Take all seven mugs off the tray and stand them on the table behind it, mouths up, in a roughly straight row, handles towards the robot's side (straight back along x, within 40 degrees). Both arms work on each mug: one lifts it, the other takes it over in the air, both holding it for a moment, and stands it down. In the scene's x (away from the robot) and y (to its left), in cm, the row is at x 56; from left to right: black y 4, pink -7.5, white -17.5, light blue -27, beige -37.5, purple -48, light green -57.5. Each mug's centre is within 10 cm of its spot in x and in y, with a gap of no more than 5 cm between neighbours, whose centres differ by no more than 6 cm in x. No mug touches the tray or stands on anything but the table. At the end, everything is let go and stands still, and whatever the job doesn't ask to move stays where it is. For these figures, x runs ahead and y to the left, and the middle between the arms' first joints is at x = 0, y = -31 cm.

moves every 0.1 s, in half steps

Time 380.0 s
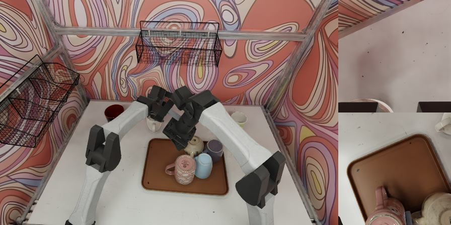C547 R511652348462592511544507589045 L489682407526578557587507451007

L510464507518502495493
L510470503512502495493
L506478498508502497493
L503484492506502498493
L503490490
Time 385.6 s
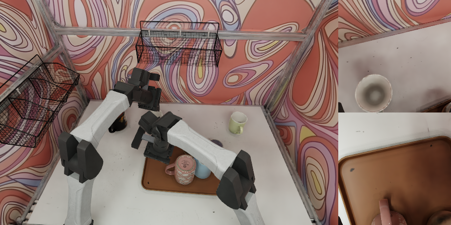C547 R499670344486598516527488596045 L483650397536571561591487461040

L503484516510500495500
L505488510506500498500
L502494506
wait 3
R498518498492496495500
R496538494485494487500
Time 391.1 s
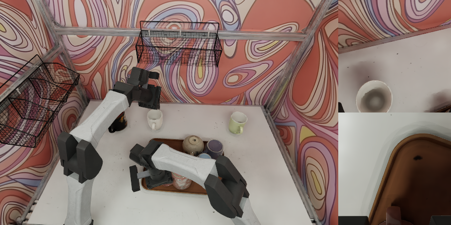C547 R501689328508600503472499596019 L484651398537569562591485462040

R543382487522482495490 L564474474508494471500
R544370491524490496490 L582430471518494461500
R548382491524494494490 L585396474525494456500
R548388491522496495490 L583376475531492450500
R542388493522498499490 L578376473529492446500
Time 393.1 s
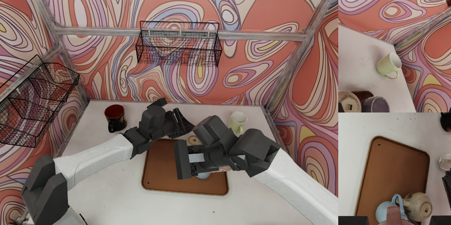C547 R525636323455583533488458590019 L523641360573529563556423470040

R516454501524490533490 L520402433505508450500
R518446499530490532490 L517400423505510448500
R516442499534490536490 L511398419502512444500
R510454501532490530490 L505406428503510452500
R514446497536490532490 L503404422501512450500
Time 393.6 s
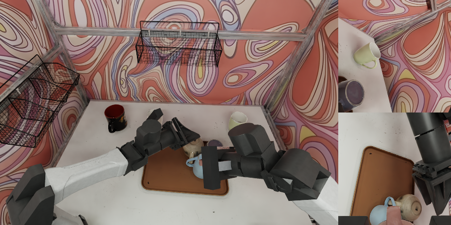C547 R532629319441569541496446584019 L526637347580516558538412472040

R512440495542488533490 L500400414501514446500
R506448500538488530490 L495410424501512452500
R508444495542488529490 L491410420499514450500
R504438496546488529490 L485408417497516446500
R498446500542488525490 L483414427499514452500
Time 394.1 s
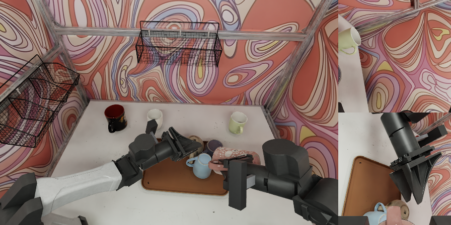C547 R538625314430552549504434575019 L526633334585504553519405476040

R502442496546488525490 L479414421497516452500
R500440498548488523490 L477412421497516450500
R500444498545490521490 L473418424497516454500
R494444500541490515490 L472420432497516456500
R488446507537490514490 L472422444497514460500
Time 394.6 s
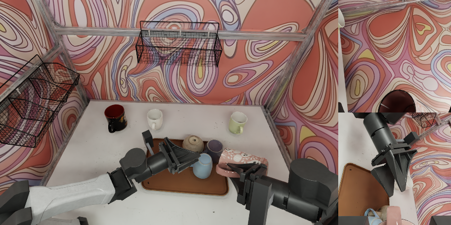C547 R542621309424537554510425565019 L524629322588492547500402483040

R487450513533492510490 L473428448500512464500
R489456517531492508490 L475432450500512468500
R489460515529494508490 L477436455502512470500
R491460515529494508490 L478440463502508474500
R487460513526494506490 L478444465502508476500
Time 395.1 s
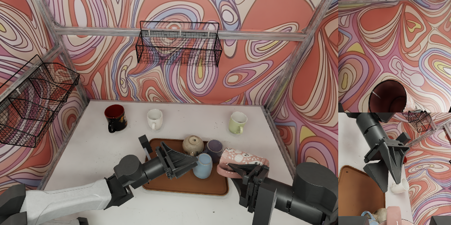C547 R542620308423533554511423563019 L522627317589486544491401486040

R487458515526494506490 L478446465502508476500
R487458517526494506490 L478446465504508476500
R489458517526496506490 L478448465504508476500
R487460517524494506490 L480448471505508480500
R489462515522496505490 L480446475505506480500
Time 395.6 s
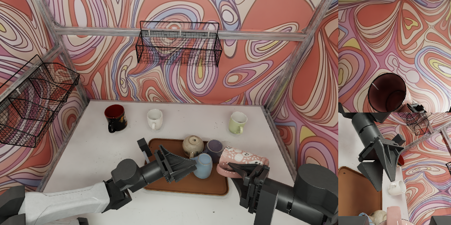C547 R541619309422531554510420560019 L520626315589483542487402489040

R491464513520496505490 L483446479505506482500
R495470510516498505490 L485448479507504484500
R497478508510500505490 L485452481507504484500
R498488504504500504490 L485452481507504484500
R500494502 L487458483505504486500
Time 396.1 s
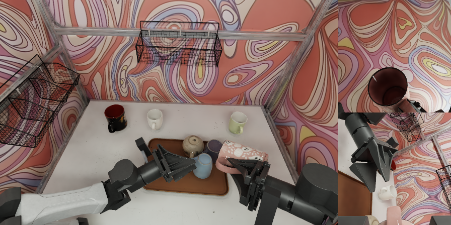C547 R540615310420525555511416554019 L519623314589479541483402488040

L491474487503504492500
L497490492
hold
L502506500
L502506502
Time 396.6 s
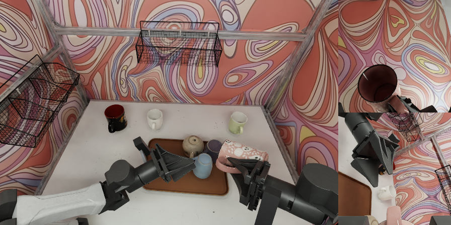C547 R540615310420524555512416553019 L518619312588474539478403486040

L502506502
L502504502
L502504502
L502504502
L502504502
L502504502
L502504502
L523496521498504498500
L545486539498510494500
L544480537500510494500
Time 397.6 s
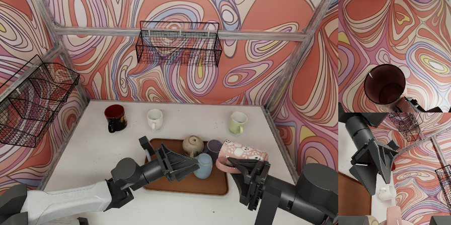C547 R540615310420524555512416553019 L523622314590478537481402490040

L547458543503512486500
L547438541505514480500
L557434548507516478500
L559442538505514480500
L553448521505512484500
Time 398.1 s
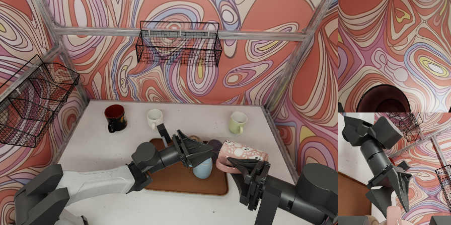C547 R540615310420524555512416554019 L535618323592474531475403493040

L545452507505508486500
L536454498505506488500
L532462492503504490500
L531470490503502492500
L528476494502500494500
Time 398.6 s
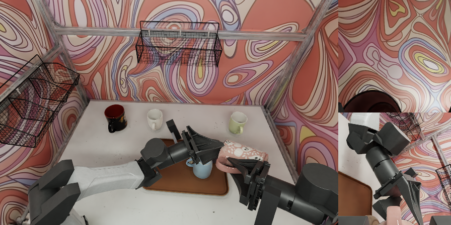C547 R540615310420525555512417554019 L541614322592470526471405493040

L526480500
L520482507502496496500
L521484511500494496500
L523488511500492498500
L525488510500492498500
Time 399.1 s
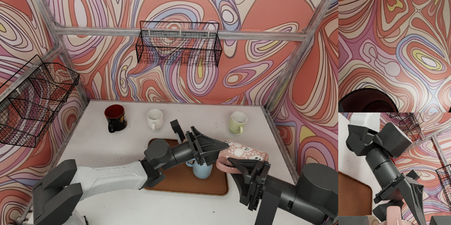C547 R540615310420524555512417554019 L544612319592468524469405493040

L521490513500492498500
L515494517500492500500
L511498519500492500500
L511498519500492500500
L511498519500492500500
L511498519500492500500
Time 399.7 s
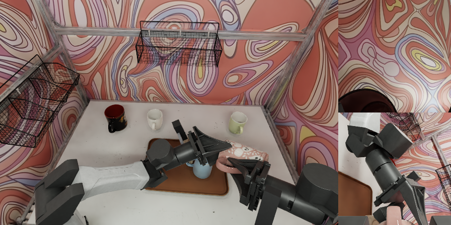C547 R540615310420524555512417554019 L545611319591468525468405493040

L509498515500494500500
L505498510
L502500506
hold
hold
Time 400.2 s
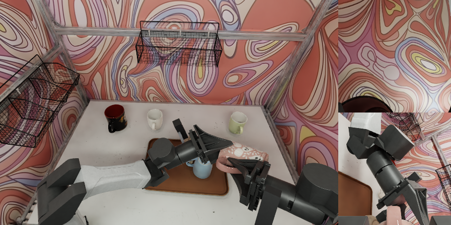C547 R540615310420524555512417554019 L546611321591468527469405492040

hold
hold
hold
hold
L500500498500500500461
L500500498500500500461
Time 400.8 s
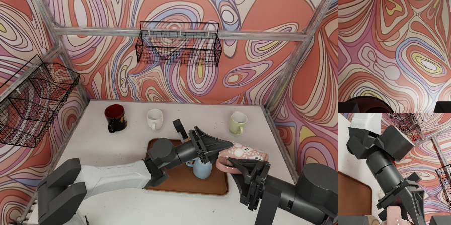C547 R540615310420525555512417554019 L546611321591468527469405492017

L500500500500500500475
L500500500500500500493
L500500500500500500493
L500500500500500500493
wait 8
R500498500502500500515
R500498500502500500515
R500500500502500500514
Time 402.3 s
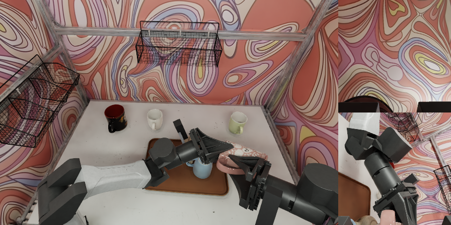C547 R540614310420524556512416553036 L547613322591470528471405493007

R500508500 L496490496
R500506502 L494484494
R500504502 L493484492
R500504502 L493484492
R500504502 L493486492
R503500492 L494486494
R509494483 L494486494
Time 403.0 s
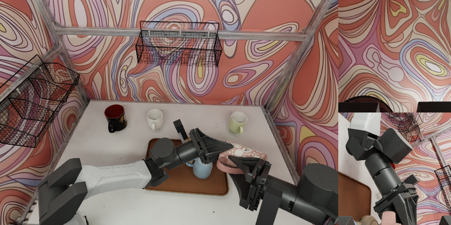C547 R540614310420524555512416553034 L547613322591471528471404493007

R512490475 L494486494
R518486471496502498500 L494486494
R520484465494504496500 L491494509508498503493
R524486462494506494500 L487502523515494511493
R519498483489508491500 L481516541524490523494
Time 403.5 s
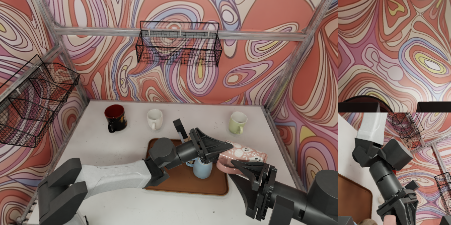C547 R540610304418524552509415552034 L546613322591470527472405489007

R520508507487514485500 L472526562532486532494
R516524527482518477540 L463530573537486540494
R502560538472516468540 L453514571537488538494
R495588548465514458528 L444492560540492533494
R497600548463514454506 L437470550544496529494
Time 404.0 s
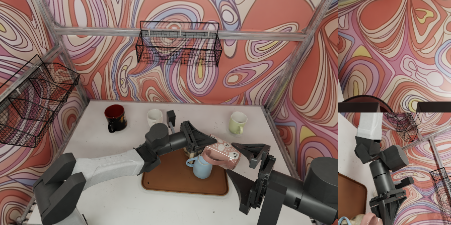C547 R539607311423528557508415553075 L539629339594494532504404472007

R508588528469512462500 L451448523537500514494
R513584519469510462500 L447444519535502514494
R517580515471510462500 L441454522535504518494
R517574511472508466500 L447456517531504516494
R513584517469508462500 L434460526531504518494
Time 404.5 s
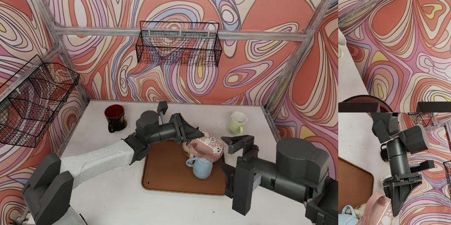C547 R536612318430541558500418558074 L530631347595504532518412456007

R515590515467506460500 L428464529533504520494
R519582511469506462500 L433464520531506518494
R521582513467508462500 L434462528531504520494
R523586515467508460500 L436462532533504522494
R527582510469508462500 L444460528529504518494
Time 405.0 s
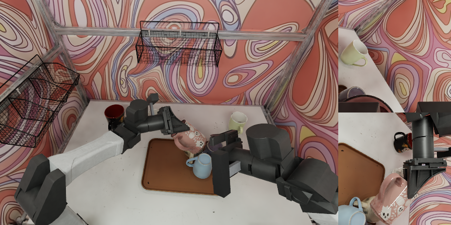C547 R533620326437556554489425565074 L517633356593514534532423444007

R528582506469508462500 L451464541527500520494
R530582506467508462500 L457474553525496522494
R530578506467508462500 L466478558524494525494
R530582506467508462500 L464494570520492527494
R532584504467506460500 L461516579516490531494
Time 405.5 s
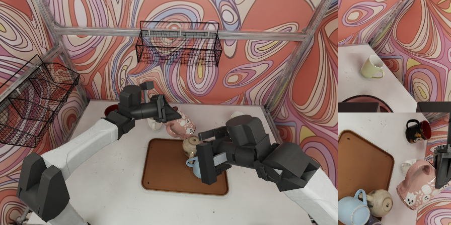C547 R532627332446567551482431570074 L510629367590519539542438434007

R534582502467506462500 L457528581512488533494
R536580502467506460500 L449530581512486535494
R536580500467506460500 L443524580512486537494
R538578496467506462500 L443516574514488535494
R540580495465506462500 L436514570514490537494
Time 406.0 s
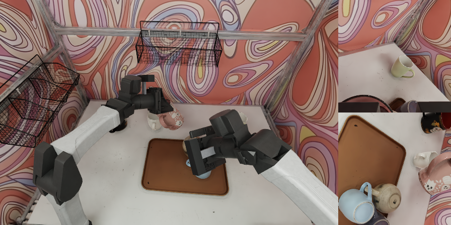C547 R531635338455577546474440576074 L502635383582533547558453433007

R542580495465504460500 L430518567515490539494
R542576493465504462500 L432522561512492537494
R542578491465504462500 L424528557511492539494
R543578489465504460500 L419530555509494542494
R543574487465504462500 L421526551509496542494
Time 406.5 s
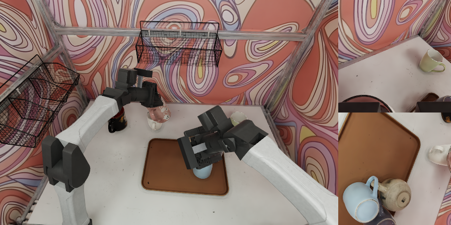C547 R531643343466586539467450580074 L491639395571546553568471433006

R543572487465502462500 L415526546509498542494
R547570485465502462500 L410526540507500544494
R547566481468502464500 L412526534505500542494
R547560477470502466500 L417524525503502540494
R546554473470504470500 L425524515500502536494
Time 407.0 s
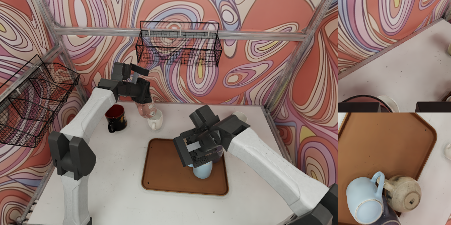C547 R531651347475591532462460583074 L477643404560557556573489432006

R544546473472504472500 L436522508500504532494
R544542471472504474500 L444518504500504526494
R544540469474504476500 L452512503499502522494
R544536467474504476500 L458508503501502520494
R544536467474504476500 L462504504501502518494
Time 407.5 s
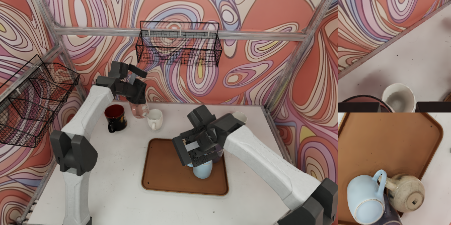C547 R532653348478593530460463584074 L470646405555564554572497431006

R542540467472504476500 L464504504501502516494
R542540467472504476500 L464504504501500516494
R544540467472504476500 L462504504501500516494
R544536467474504476500 L464504502499500514494
R542532467475504478500 L470502502501500512494
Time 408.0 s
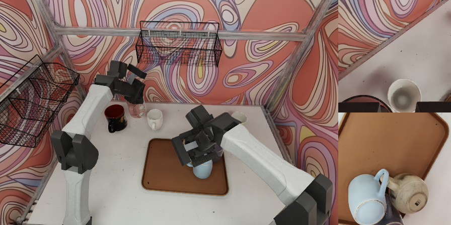C547 R532655349481594528459466585074 L467647406552566554571501430006

R542530465477504479500 L474500500501500510494
R542528465477504479500 L478500499501498510494
R542528463477504479500 L480500497499498508494
R542528463477504479500 L480500497499498508494
R538526463479502481500 L482498497501500508494
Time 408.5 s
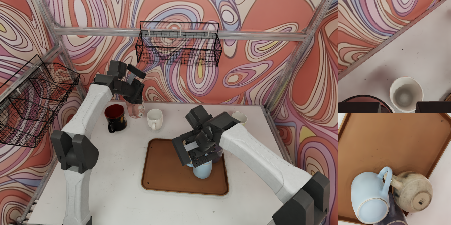C547 R534657348484595525459470586074 L466647406551567553571502429006

R530520468481502485500 L484498501500500506494
R522512471485500489500 L488500501
R517510477488500493500 L492498501
R511506483492500495500
R505502492
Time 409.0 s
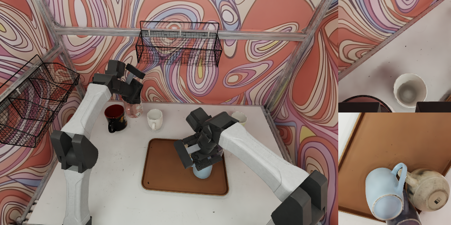C547 R537659345490598518458479588074 L464647406549569554571504430006

hold
hold
R496498504
R496498504
R496498502
R496498502
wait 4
R498518502494498496500 L502522504
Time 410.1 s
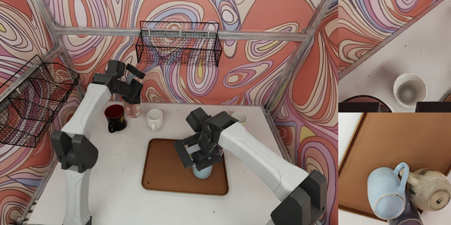C547 R538659344491598518458480589074 L464647406549569554571504430006

R496532504486498493500 L502546506498500500494
R498546502481496491500 L503576508
R502548498477496489500 L502588504498500502494
R505540492479498491500 L502572506
R505536490482498493500 L503540510510500499494
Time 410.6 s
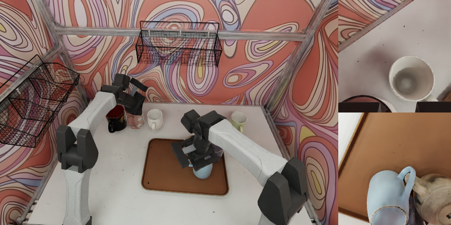C547 R537667346497600508456492589074 L463668404547575546571498430006

R503532490484498497500 L505514516518500499494
R503528488486498499500 L505502518520500497495
R503526490488498499500 L503500512516500499495
R503518488490500499500 L502488506514500499495
R501520488490500501500 L502484504514500499495
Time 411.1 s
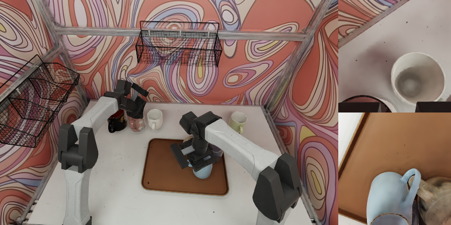C547 R537671347500600504455496589074 L464675407548574548571500430006

R501522488492500501500 L500488502512500499495
R501524488492500501500 L500494498510500499495
R501528488492500501500 L500494496508500499495
R501530488492500501500 L500494494508500499495
R501534488492500501500 L499498490
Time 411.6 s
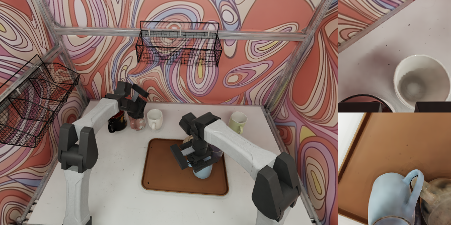C547 R538672346501600502455498589074 L464676408548572550571502430006

R499534492494500502500 L499502488
R498528494494500504500 L499502488
R496524496 L499502488
R496520496 L499502486
R496518496 L499502486
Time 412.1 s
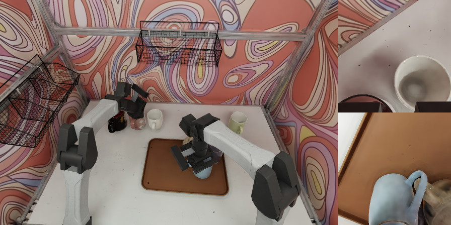C547 R538674346501600502455499589074 L464676408549570552571503430006

R496518494 L499502484
R496518494 L497502486
R496516494 L497502488
R496510496 L497504490
R496504498 L497502490
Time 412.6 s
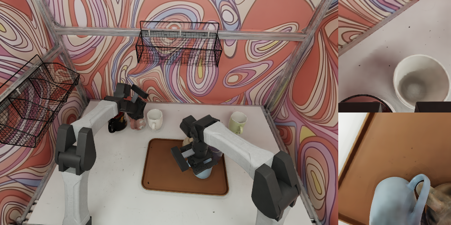C547 R538676345500600500455500589074 L464676408549570553571503430006

L497502492
L497502492
L497502492
L497502492
L500502494
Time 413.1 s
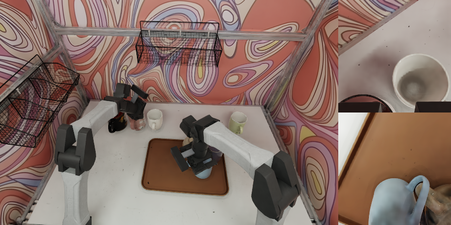C547 R537676345499600500455500589074 L464676407549570552571503430006

L500502496
L498502496
L498502496
L500502496
hold
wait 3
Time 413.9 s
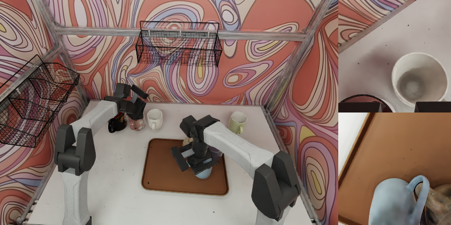C547 R537676345499600500455500589074 L464676407549570552571503430006

R502500500500500498460 L500502500498500500525
R502500500500500498460 L500502500498500500525
R500500502502500500460 L500502500500500500522
R500500502502500500460
R500500502502500500460
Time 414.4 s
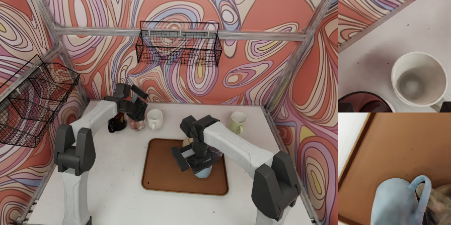C547 R537676345499600499455500589065 L464676406549570552571503430030

L500502504
L500504504
L500504502
L500504502
L500502502
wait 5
R497494492502492500490 L498488500
R497486484502484500490 L496476498
R499458478506480502490 L494458494
R500432472510478503490 L493440490
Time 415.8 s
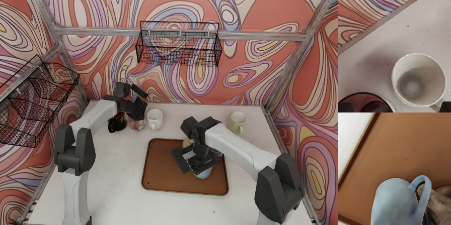C547 R537676344498600501451499587065 L464674407549570552571503429030

R504392468516484505490 L491426487
R506354468523488509490 L487420483
R510342469527494512490 L486418477
R513342477529498516490 L484422473494498500500
R517370485529504522490 L492428466492498497500
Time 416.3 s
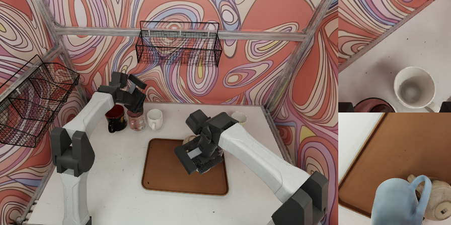C547 R537657341489598514448482583065 L464659407549568554571505429030

R517398489530510526490 L500434462490496493500
R516422497528512532490 L523442454485496485509
R512436505531514538490 L545444449482494475509
R505450512526512534490 L547456453482496475506
R495446516528510536490 L563454446482498471500
